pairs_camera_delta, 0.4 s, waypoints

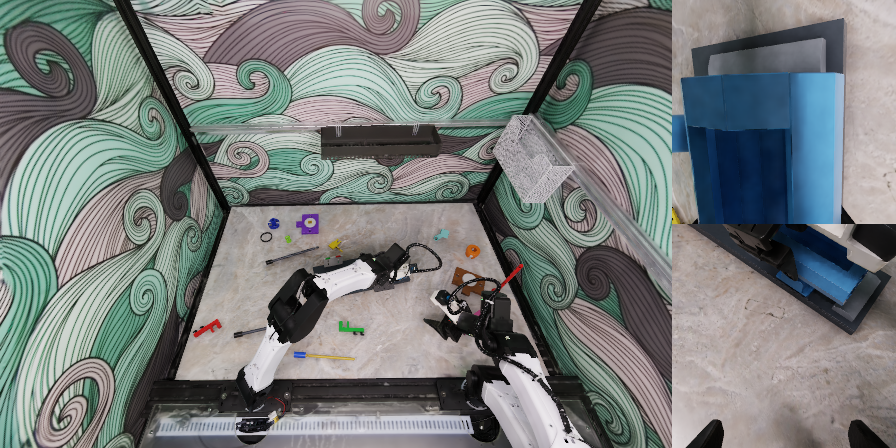R 295 264 819, -57 -4 82, 62 -67 40, 70. L 161 175 948, 20 16 97, 18 96 -20, 61. Camera 905, -2 -64 -77

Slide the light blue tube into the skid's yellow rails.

R: position x=+0 y=+0 z=+0 grip=-1 | L: position x=-6 y=-14 z=+17 rotation rx=+0.1 ry=-0.3 rz=+0.2 grip=-41
